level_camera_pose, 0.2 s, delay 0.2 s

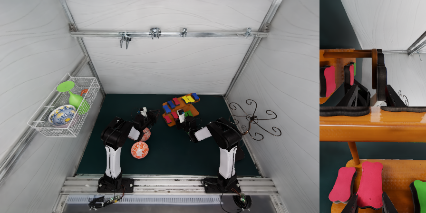R 133 816 590, -42 36 83, 89 1 45, 30. L -10 738 587, 68 2 73, 5 -100 -1, 40. Camera 875, 0 75 66, 100 0 0
R533704397458536583589501545030 L497685397568502573505400499040

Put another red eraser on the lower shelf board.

R534705397458537583589500545024
